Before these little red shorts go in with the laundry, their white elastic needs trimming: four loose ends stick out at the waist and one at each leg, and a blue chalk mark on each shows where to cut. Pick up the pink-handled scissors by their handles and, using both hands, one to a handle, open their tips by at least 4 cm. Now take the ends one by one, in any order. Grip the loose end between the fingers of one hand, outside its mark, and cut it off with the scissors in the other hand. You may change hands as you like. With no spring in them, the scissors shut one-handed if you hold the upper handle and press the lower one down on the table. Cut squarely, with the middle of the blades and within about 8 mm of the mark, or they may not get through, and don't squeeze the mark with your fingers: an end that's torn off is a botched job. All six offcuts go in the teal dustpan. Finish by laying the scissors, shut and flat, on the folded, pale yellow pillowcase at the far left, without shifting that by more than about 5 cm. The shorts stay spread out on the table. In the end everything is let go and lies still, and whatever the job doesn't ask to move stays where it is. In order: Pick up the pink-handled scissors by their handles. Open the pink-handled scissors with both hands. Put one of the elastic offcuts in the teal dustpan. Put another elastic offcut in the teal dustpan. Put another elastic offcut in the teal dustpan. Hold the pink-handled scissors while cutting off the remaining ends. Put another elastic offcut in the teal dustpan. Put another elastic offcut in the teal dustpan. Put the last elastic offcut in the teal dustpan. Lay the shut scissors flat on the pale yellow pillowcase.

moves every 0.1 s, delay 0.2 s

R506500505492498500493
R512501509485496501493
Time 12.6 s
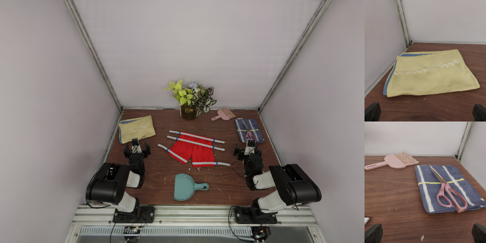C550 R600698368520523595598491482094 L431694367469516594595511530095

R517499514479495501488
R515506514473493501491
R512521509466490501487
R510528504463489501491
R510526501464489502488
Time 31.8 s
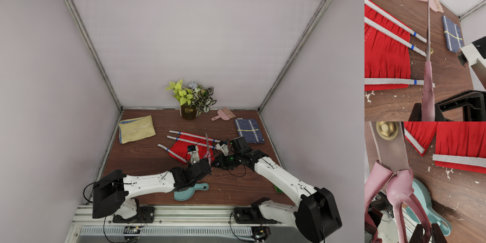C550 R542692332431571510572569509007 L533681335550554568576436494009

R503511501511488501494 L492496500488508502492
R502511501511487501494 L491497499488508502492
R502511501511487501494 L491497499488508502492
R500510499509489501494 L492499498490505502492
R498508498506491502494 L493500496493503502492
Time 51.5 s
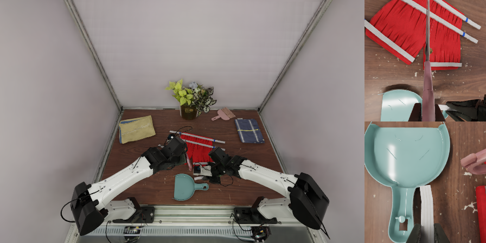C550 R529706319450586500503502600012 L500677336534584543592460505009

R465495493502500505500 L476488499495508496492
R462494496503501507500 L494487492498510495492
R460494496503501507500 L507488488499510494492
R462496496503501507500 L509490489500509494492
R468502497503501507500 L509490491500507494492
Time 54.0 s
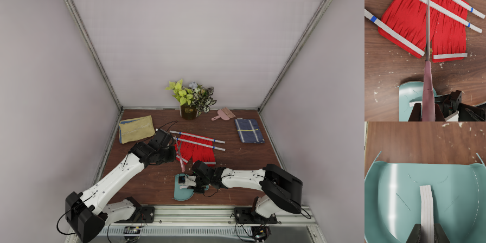C550 R510718311444583500500501600012 L491675336539586533591458501009

hold
hold
R501501500500500500513
R501500500500500500513
R500500500500500500509
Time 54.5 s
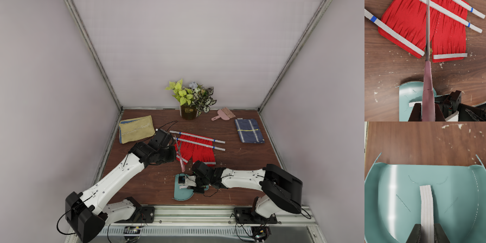C550 R509718311444583500500500600016 L491675336539586533591458501009

hold
hold
hold
R500483501
R500468501
R506460508500501501500
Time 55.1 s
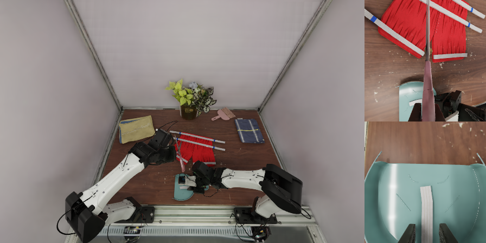C550 R510718311445583499500501600024 L491675336539586533591458501009

R511456516501502504500
R523471523500502504500
R532486526499502503500
R532494524499500504500
R532498520499499504506
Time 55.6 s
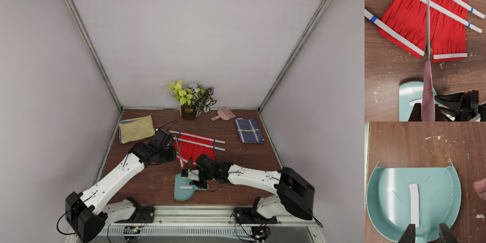C550 R515707319442581504507500600024 L491675336539586533591458501009

R531498519500498505506
R530496521501497506500
R529494522501497507500
R529494522501497508500
R528495520501497508500
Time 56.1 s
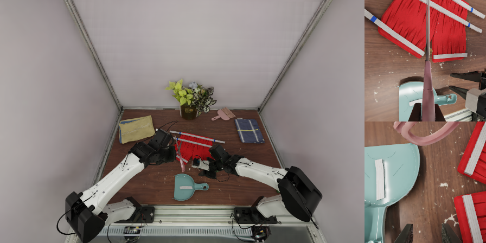C550 R529708332439579508513500599029 L491675336539586533591458501009

R528498519500497507506
R528500519499497507506
R527500519499497507500
R525496523500497508500
R524492526502497508500
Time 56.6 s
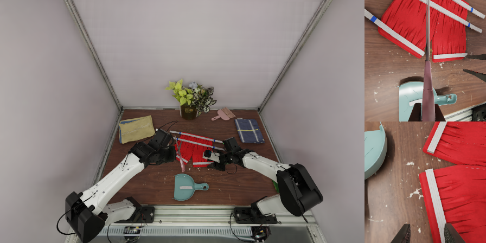C550 R542709343435575512519501598035 L491675336539586533591458501009

R523492526502497508500
R525493525501498508506
R525494524500498509506
R525494524500498509500
R525494524500498509500
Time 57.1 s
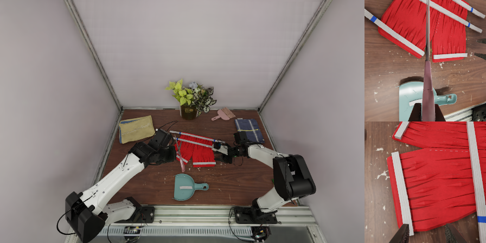C550 R555709357431571517523499597040 L491675336539586533591458501009

R523494521500498509500
R520494518500498508500
R515494512500498508500
R508499506499498507500
R504504502499498506500
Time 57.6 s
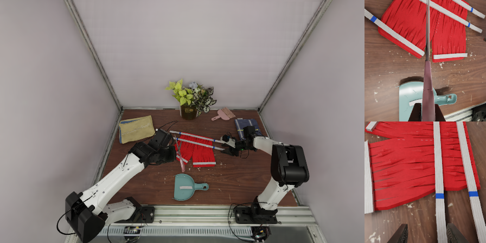C550 R566710368428566520526498597040 L491675336539586533591458501009

R501507500498498506500
R501506501499498505500
R501503502500499505500
R501501504501499505500
R501501504501499505500
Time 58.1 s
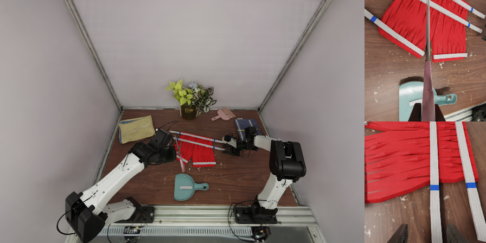C550 R568714369427565518525501597040 L491675336539586533591458501009

R501502503501499505500
R501501503501499504500
R500498503501499504500
R499496501501499504500
R499496501500499504500
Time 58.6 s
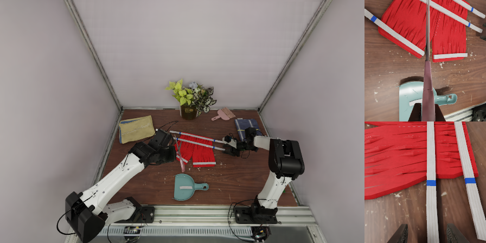C550 R569717370426565519525500597040 L491675336539586533591458501009

R499495500500499504500
R499496500500499504500
R499495500500499504500
R499496500499499504500
R499497499499499503500
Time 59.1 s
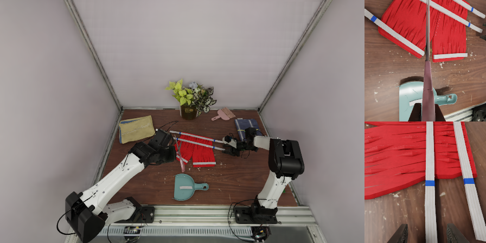C550 R569716371426564520525500597040 L491675336539586533591458501009

R499498498
R499500496
R499500497
hold
hold
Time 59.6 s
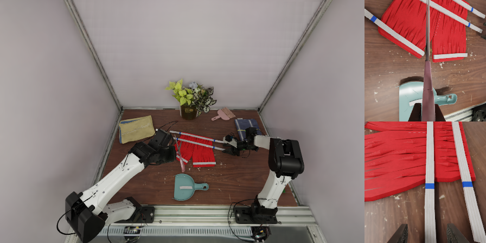C550 R568715371424562519524501597040 L491675336539586533591458501009

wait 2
R500504501
R500508502
R500508502
R501509502500499499500
R500509503
R500508504
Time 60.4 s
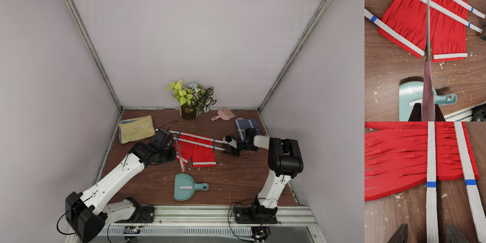C550 R568717370423562517524503597040 L491675336539586533591458501009

R501508505
R501508507503498499500
R501508507503498499500
R501505507503499499500
R501502505503499499500
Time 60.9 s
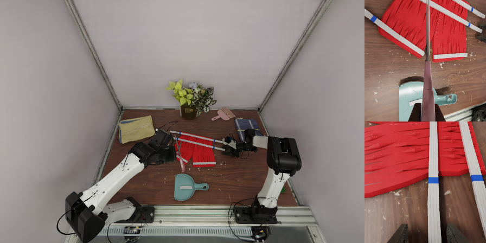C550 R568721370423562516523504597040 L491675336539586533591458501009

R501500505503500499500
R501500505
R501500505
R500500504
R500500503
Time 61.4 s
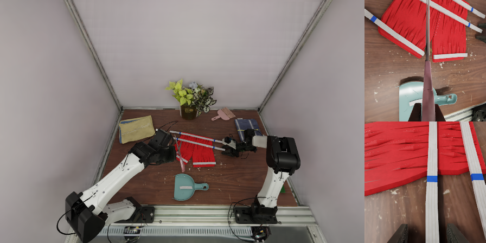C550 R568721371423562516522503597040 L491675336539586533591458501009

R500500503
hold
hold
hold
hold
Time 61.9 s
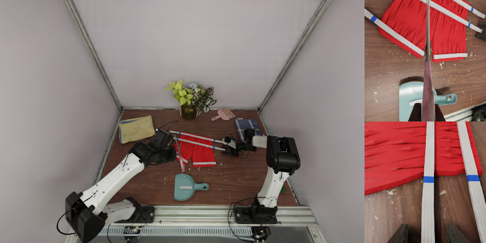C550 R568721371423562517522501597040 L491675336539586533591458501009

R501501500500500500469
R501501500500500500469
R501501500500500500484
hold
hold
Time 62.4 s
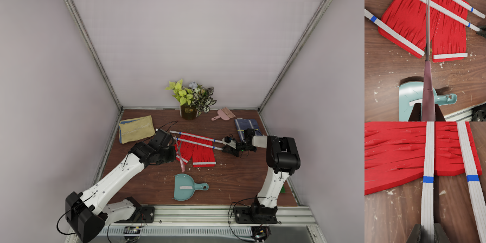C550 R568721372423562517522501597012 L491675336539586533591458501009

hold
R500499500499500498500 L515505498501501500492
R500498500499499497500 L529510497
R501496500498499496500 L540514497502502500492
R502497500498500496500 L528510501
R501494499498499494500 L526508506503498499492
R500491498497498491500 L529507506504498499492
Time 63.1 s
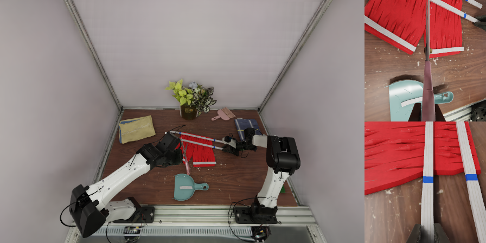C550 R569720373425564517523501597012 L502680333541586530591459495009

R501487499497498488500 L538511505504499500492
R502489498497498490500 L530507503503499500492
R502487496498499489500 L530503506504498498492
R502486496498499487500 L534499508506498497492
R502483497497498485500 L542500509507499497492
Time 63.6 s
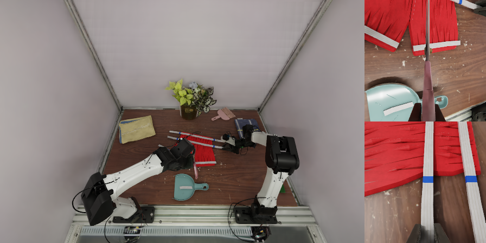C550 R569718374430570513521503598012 L513686332540587529591460494009

R503486497497499488500 L534498508505499497492
R502486496497499489500 L534497508505499497492
R502485495497500488500 L536497508506498497492
R502482496496499486500 L544499508506499497492
R503485495497500488500 L534499506505499498492
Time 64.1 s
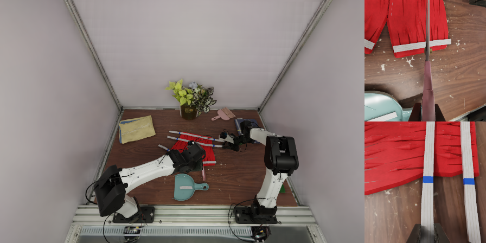C550 R568715375439578509518502598012 L525690332541586531591460492009

R502484495497500487500 L532502507505499498492
R501482495497500486500 L533503507505499498492
R501481496497499486500 L533503508505498497492
R502485495498500490500 L529509507505499498492
R504490493498501494500 L522514507504498498492
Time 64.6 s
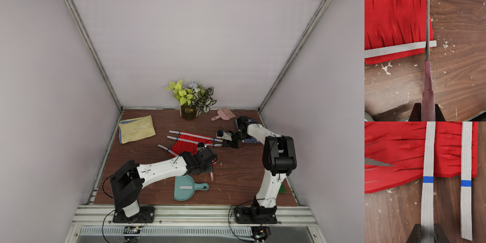C550 R567711376451587506516502599012 L539695331542585532591460488009

R504493493498501496500 L517512515503498499492
R504492494499501497500 L514508521503498499492
R504492494499501497500 L511502527503498499492
R503493495 L510497529503499498492
R502494495 L508494527503499498492
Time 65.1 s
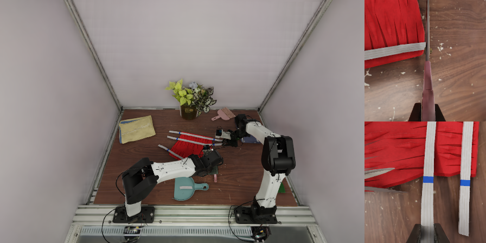C550 R567710375454589505516503599012 L545702333542585532591460488009

R500497497 L507495522503500499492
R499498498 L507496517
L507498516
L505498516
L505499514504500499492
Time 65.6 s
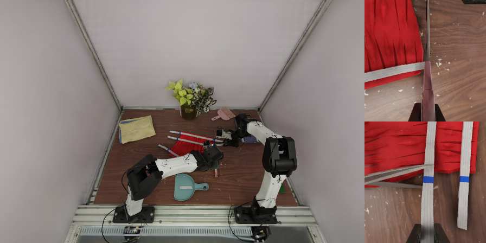C550 R568709374456590504517504599012 L546702340542584534590459489009

L505500512506499499492
L506501509509498499492
L504504506510497500492
L501507505508497501492
L499505503506497502492
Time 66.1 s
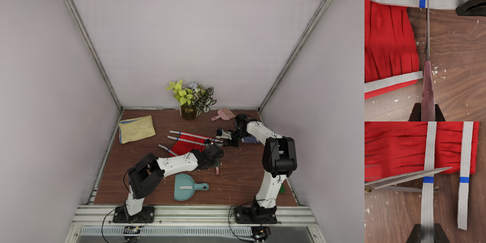C550 R568708374456590504517504599012 L548702343544581539589457489009

L498503505504497502492
L498503505503497502492
L498503505502498502492
L498504504502498502492
L498504503
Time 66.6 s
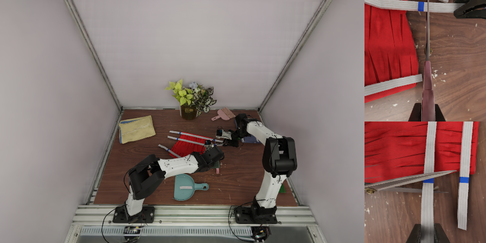C550 R568708374456590504517503599012 L548703343544580542590457488009

L498503502
L498501501
hold
hold
hold
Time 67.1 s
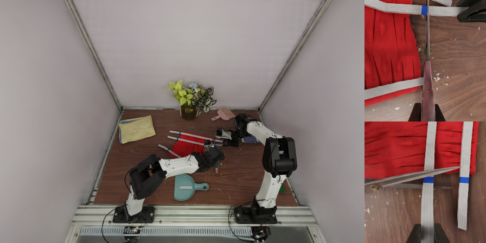C550 R568708374456590504517503599012 L548703344542579544590458489009

hold
L498503499501500500492
L497504499503499500492
L498506499505498500492
L500504499507497499492
L503501499508497498492
L503502500508496497492
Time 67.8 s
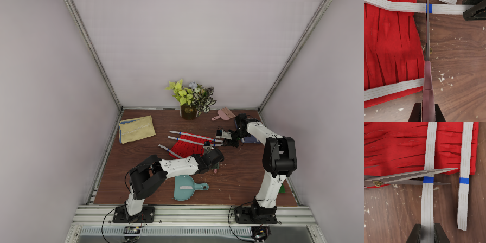C550 R568708374456589504517503599012 L547706343540578547591460489009

L503502501508496497492
L504502501508496497492
L504503501508496497492
L504503501508495497492
L504503501508495497492
